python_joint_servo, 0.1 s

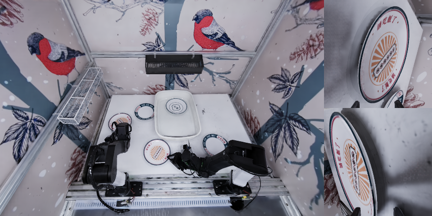R joints 68 99 23 42 7 94, 159 37 24, 41 71 -57, -29 -49 -82, 34. L joints 3 83 24 21 -17 -104, 348 365 62, 74 33 -59, 54 24 81, 34. Camera -132 99 868, 65 -2 -76, -2 -100 0
right.servo_j([1.185, 1.721, 0.394, 0.730, 0.121, 1.635])
right.gripper.move(0.034)
left.servo_j([0.046, 1.444, 0.422, 0.367, -0.301, -1.823])
left.gripper.move(0.034)

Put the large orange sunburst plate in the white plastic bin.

right.servo_j([1.171, 1.766, 0.470, 0.665, 0.113, 1.623])
